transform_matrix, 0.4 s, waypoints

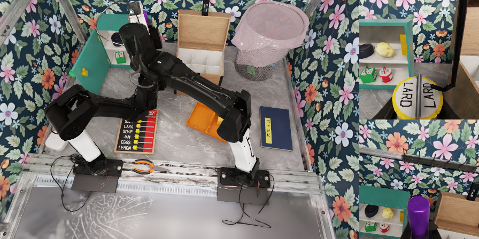R 384 100 414, 99 6 -9, 7 -99 15, 18. L 387 103 189, 99 6 -10, 6 -100 -2, 46. Camera -197 -49 878, 46 3 -89, 7 -100 0
right matrix: 0.079 0.072 0.994 0.384 0.158 -0.986 0.058 0.100 0.984 0.153 -0.089 0.414; gripper: 0.018
left matrix: 0.104 0.056 0.993 0.387 -0.012 -0.998 0.057 0.103 0.995 -0.017 -0.103 0.189; gripper: 0.046

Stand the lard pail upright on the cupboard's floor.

right matrix: 0.079 0.065 0.995 0.383 0.161 -0.986 0.051 0.096 0.984 0.156 -0.088 0.417; gripper: 0.000
left matrix: 0.102 0.050 0.993 0.395 -0.011 -0.999 0.051 0.110 0.995 -0.016 -0.102 0.126; gripper: 0.041
